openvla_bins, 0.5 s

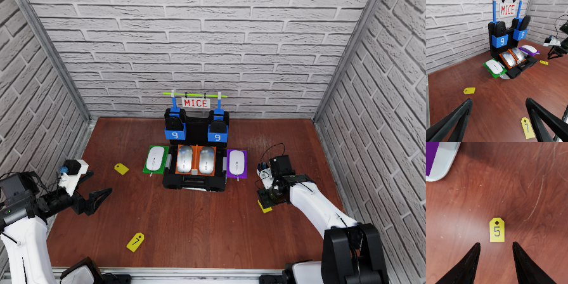R 202 205 880, -10 36 93, 94 -27 21, 52. L -344 122 715, 56 -29 77, 78 49 -38, 91. Camera 881, 2 -63 -77

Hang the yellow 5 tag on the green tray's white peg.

133 134 131 119 127 124 143 128 128 128 128 128 128 254
